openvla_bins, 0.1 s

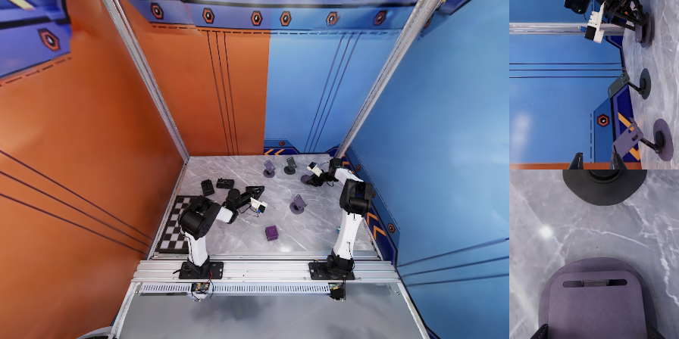R 374 68 1060, -53 19 83, 64 -55 53, 59. L 42 107 875, 83 -42 38, -1 66 76, 18. Camera 885, 0 -64 -76

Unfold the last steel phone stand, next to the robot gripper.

110 129 114 128 129 129 116 128 128 128 128 128 128 48
